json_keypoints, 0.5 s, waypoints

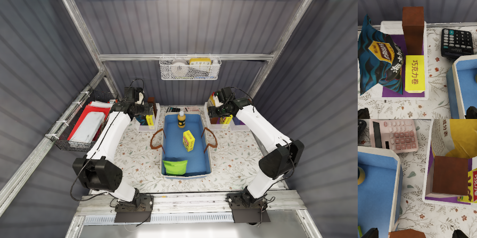R 446 -174 242, 57 7 -82, 10 -99 -1, 67. L 459 269 281, 71 -2 -71, -3 -100 0, 88. Camera -50 61 797, 63 -1 -77, -2 -100 -1
{"right": {"points": [377.6, -182.1, 340.8, 441.4, -130.6, 243.0, 450.1, -217.1, 241.7]}, "left": {"points": [374.0, 272.2, 365.6, 457.2, 215.4, 281.0, 460.6, 323.3, 280.8]}}

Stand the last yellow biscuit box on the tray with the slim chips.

{"right": {"points": [248.5, -51.0, 299.8, 289.7, 16.8, 199.8, 327.0, -61.8, 199.7]}, "left": {"points": [373.9, 272.2, 365.7, 457.2, 215.1, 281.2, 460.6, 323.6, 280.9]}}
